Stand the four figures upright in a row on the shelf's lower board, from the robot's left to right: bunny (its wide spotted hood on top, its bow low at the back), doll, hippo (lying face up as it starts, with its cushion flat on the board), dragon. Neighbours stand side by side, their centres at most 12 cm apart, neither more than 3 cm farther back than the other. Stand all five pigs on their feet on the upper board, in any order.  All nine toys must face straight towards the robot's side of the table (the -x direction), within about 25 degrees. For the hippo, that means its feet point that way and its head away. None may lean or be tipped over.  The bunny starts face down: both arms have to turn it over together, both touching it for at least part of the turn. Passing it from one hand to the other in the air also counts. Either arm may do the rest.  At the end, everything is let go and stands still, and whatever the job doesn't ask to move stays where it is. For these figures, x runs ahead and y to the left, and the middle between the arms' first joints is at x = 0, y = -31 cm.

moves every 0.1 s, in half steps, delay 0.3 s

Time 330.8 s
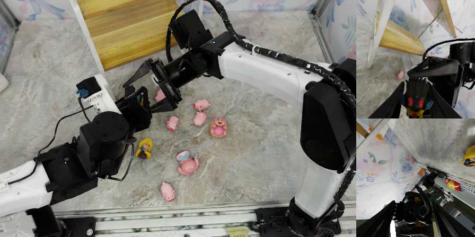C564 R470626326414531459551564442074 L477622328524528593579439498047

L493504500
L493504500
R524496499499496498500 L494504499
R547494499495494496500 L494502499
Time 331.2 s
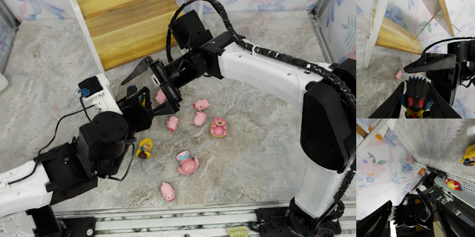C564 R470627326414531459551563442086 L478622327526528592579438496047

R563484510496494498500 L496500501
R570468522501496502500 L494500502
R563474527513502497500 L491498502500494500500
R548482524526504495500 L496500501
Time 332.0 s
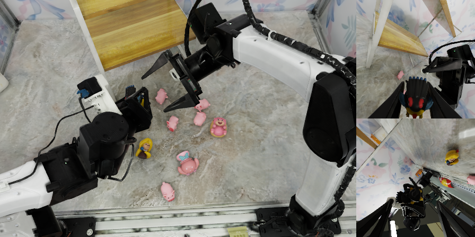C564 R482627330416536460554561442087 L477623327524528593579439498047

R588478506564500479500
R586490505562498476500 L503498500
R586498505561498474500 L512484516507502510500
R586500505561496474500 L523472533516502521500
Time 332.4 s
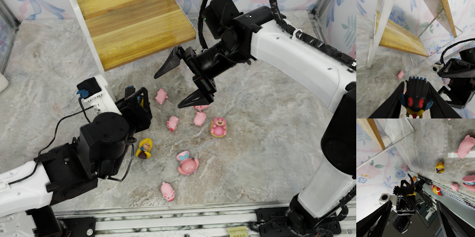C564 R491624331419552471559570459087 L477623327524528593579439499047

R582498505559496475500 L534460557521500531500
R579496508559496475500 L540448575527498535500
R562498508547496479500 L533448566526498528500
R558498511545498480500 L533446566528498527500
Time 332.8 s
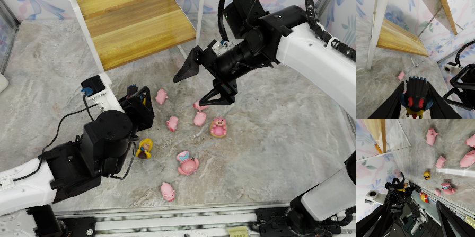C564 R503624331426566486568570478087 L479623329523528593583444497047

R555498513545498480500 L532448569527496529500
R557498512544498482500 L533448573527494529500
R557490515547498482500 L535448576527494529500
R556488518549498482500 L534448577530494530500
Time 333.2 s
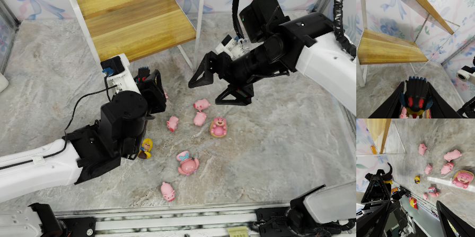C564 R512626331434575498575566493087 L485619339518523596591458493047

R553490517548498484500 L533450576529494528500
R559488518549496482500 L537464578526494531500
R563486520553496480500 L539476578525494533500
R554486522548496484500 L534482565522496529500
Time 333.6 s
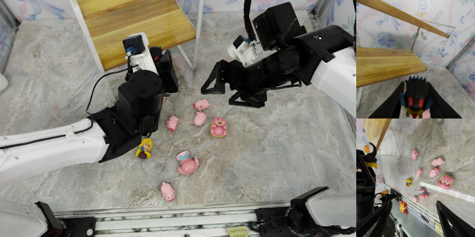C564 R520627330441580510580559505087 L491615351512515598596473492047

R553484520548496484500 L533500563517496529500
R556482520549496482500 L534508565516498531500
R552482518546498485500 L534508562515498526500
R556480518552498483500 L528520567509500518500
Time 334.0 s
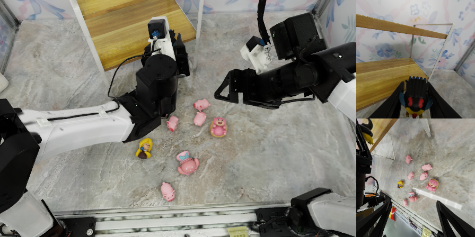C564 R528628330447582523585551516087 L497615362508508599599489493047

R559478518555496480500 L522524571504502509500
R549478518548498484500 L516514561504504502500
R553474520551496481500 L512514559
R556474520554496479500 L511518554502506499500
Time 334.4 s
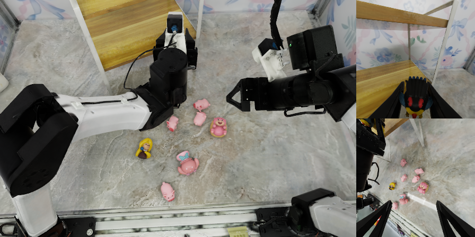C564 R535629330452580536588541526087 L501619372505505600600502495047

R565478516557498476500 L512520546502504499500
R558474514557498476500 L508524534
R545470516550498480500 L507526520
R538472517542500483500 L510518513
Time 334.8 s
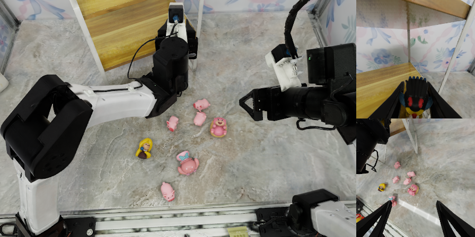C564 R543629329458576550590528534087 L501620381504504600600501496047

R532476516535502486500 L510512510
R530478513530504487500 L510506510
R528478511529504488500 L509506508
R523476513524504492500 L507506510
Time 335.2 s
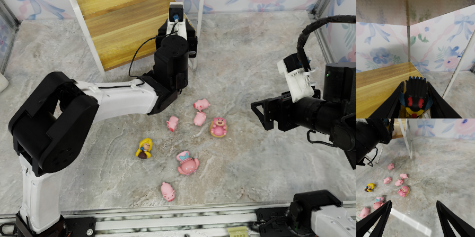C564 R550629328464569562591514538087 L501623383503504600600502497047

R523478513524504492500 L509508508
R521478511524504492500 L506508508
R524478509525506493500 L506504505
R520478510522506493500 L502496503
